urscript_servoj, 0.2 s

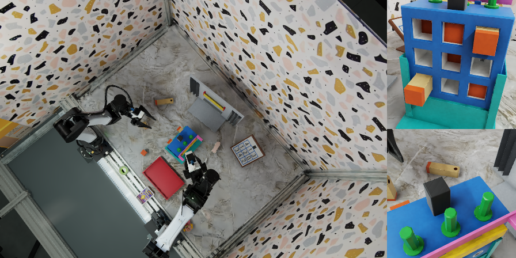R joints 13 82 73 -37 -48 -36, 324 -105 275, 30 83 -47, 94 -34 0, 28. L joints 0 87 21 54 69 6, 288 150 163, 36 -93 -6, -93 -37 7, 43. Camera 289 -169 1508, 10 12 -99, 76 -65 0
servoj([0.2203, 1.4302, 1.2813, -0.6469, -0.8459, -0.6265]) # right
rq_move(179) # right
servoj([-0.0010, 1.5110, 0.3587, 0.9476, 1.1960, 0.1042]) # left
rq_move(137) # left

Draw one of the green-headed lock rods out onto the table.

rq_move(180) # right
servoj([0.0087, 1.5062, 0.3656, 0.9912, 1.2233, 0.1227]) # left
rq_move(135) # left
